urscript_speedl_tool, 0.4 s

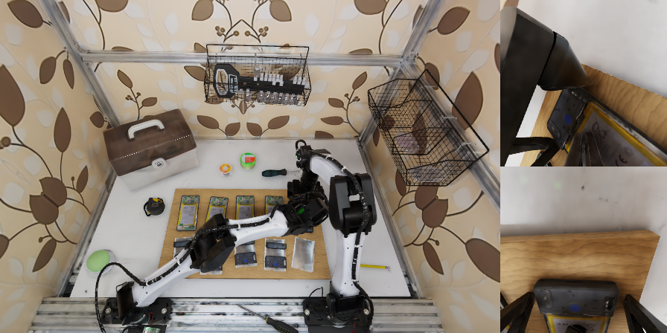R 213 867 504, -1 100 -7, 100 0 -8, 89. L 207 858 464, 26 69 68, 38 57 -72, 2. Camera 894, 1 79 61, 100 -1 0

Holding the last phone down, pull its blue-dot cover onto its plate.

speedl(in_tool([0.014, -0.002, -0.023, 0.00, 0.00, 0.00]), a=5) # right
rq_move(7) # right
speedl(in_tool([0.000, 0.000, 0.000, 0.00, 0.00, 0.00]), a=5) # left
rq_move(247) # left
